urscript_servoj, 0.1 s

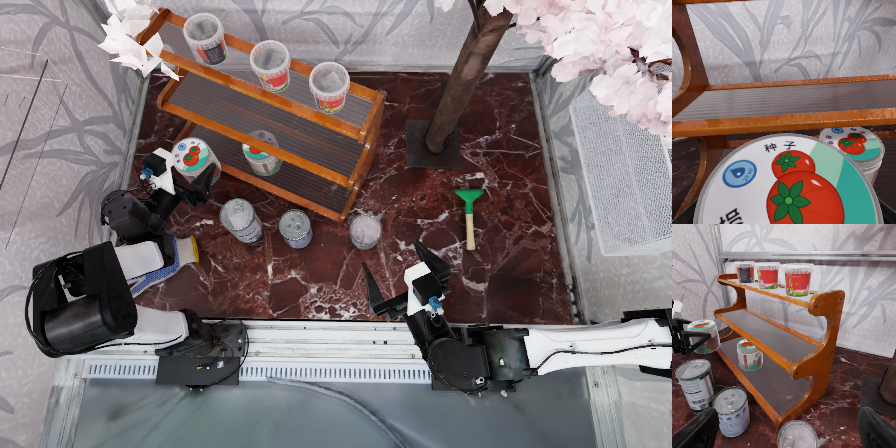R joints 95 39 28 1 69 9, 139 -94 278, 90 42 -6, 42 -91 1, 92. L joints 21 93 22 66 46 7, 378 318 155, 90 -43 -7, -43 -90 -4, 84. Camera 20 -3 855, 29 1 -96, 1 -100 0
servoj([1.6650, 0.6836, 0.4841, 0.0170, 1.2117, 0.1570]) # right
rq_move(2) # right
servoj([0.3730, 1.6194, 0.3761, 1.1438, 0.8031, 0.1161]) # left
rq_move(25) # left

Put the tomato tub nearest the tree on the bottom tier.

rq_move(1) # right
servoj([0.4291, 1.8280, 0.3766, 1.4203, 0.8569, 0.0695]) # left
rq_move(138) # left
